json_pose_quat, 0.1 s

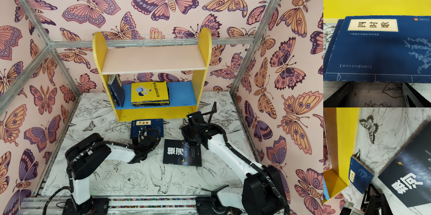R 303 -168 134, 50 27 -82, -73 -37 -57, 8. L 342 53 14, 78 2 -62, 4 -100 1, 79. Camera -130 -55 882, 64 0 -77, -1 -100 -1
{"right": {"position": [0.303, -0.168, 0.134], "rotation": [0.257, -0.815, 0.497, -0.153], "gripper": 0.008}, "left": {"position": [0.342, 0.053, 0.014], "rotation": [0.004, -0.901, -0.018, -0.434], "gripper": 0.079}}

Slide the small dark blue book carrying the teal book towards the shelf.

{"right": {"gripper": 0.007}, "left": {"position": [0.348, 0.050, 0.012], "rotation": [0.011, -0.898, -0.026, -0.438], "gripper": 0.080}}
